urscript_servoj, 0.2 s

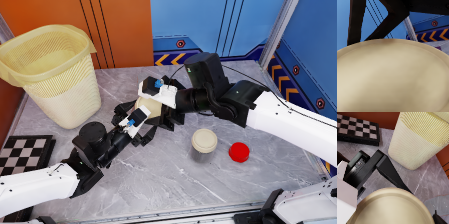R joints 42 79 69 -22 -23 -35, 267 17 275, 34 81 -48, 92 -20 33, 84. L joints -42 75 26 50 1 26, 288 29 224, 71 -70 0, -63 -64 -44, 83. Camera -108 13 714, 62 -7 -78, -11 -99 1
servoj([0.7247, 1.3710, 1.2041, -0.3836, -0.3985, -0.6127]) # right
rq_move(24) # right
servoj([-0.7394, 1.3109, 0.4473, 0.8689, 0.0260, 0.4524]) # left
rq_move(28) # left

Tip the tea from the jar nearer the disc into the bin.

servoj([0.7126, 1.3852, 1.2293, -0.4220, -0.4325, -0.6601]) # right
rq_move(135) # right
servoj([-0.7155, 1.2985, 0.4562, 0.8350, 0.0861, 0.4494]) # left
rq_move(138) # left
